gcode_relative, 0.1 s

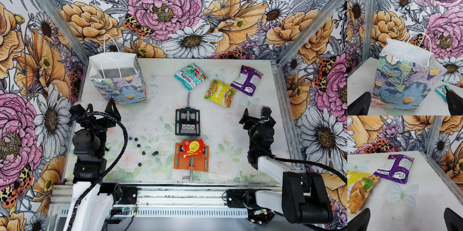R 385 -339 117, 93 -24 -27, -23 -97 6, 93. L 322 324 294, 99 11 -10, 14 -94 32, 93. Camera 58 51 912, 35 0 -94, 4 -100 1

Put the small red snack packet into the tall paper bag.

T2 G91 G1 X-6.2 Y-11.9 Z-6.0 A2.2 B2.0 C-2.7 S93.0
